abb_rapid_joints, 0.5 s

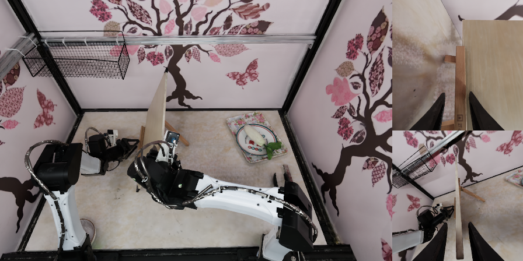R joints 70 93 80 -23 55 57, 272 49 302, 93 16 -33, 0 -91 -42, 37. L joints 3 124 53 44 45 -54, 480 211 54, 66 -67 -33, 2 -43 90, 41. Camera -126 -52 873, 64 -2 -77, -3 -100 1
T_ROB_R: MoveAbsJ [70.3,93.0,80.3,-22.9,55.4,57.2], vmax, fine, tool0;
T_ROB_R: g_MoveTo 36.7;
T_ROB_L: MoveAbsJ [3.1,123.7,52.9,43.5,45.4,-54.0], vmax, fine, tool0;
T_ROB_L: g_MoveTo 40.8;

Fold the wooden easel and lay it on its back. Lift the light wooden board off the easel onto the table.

T_ROB_R: MoveAbsJ [68.1,94.1,79.0,-18.5,52.1,54.3], vmax, fine, tool0;
T_ROB_R: g_MoveTo 0.0;
T_ROB_L: MoveAbsJ [1.3,125.0,54.7,43.7,43.0,-54.6], vmax, fine, tool0;
T_ROB_L: g_MoveTo 0.0;
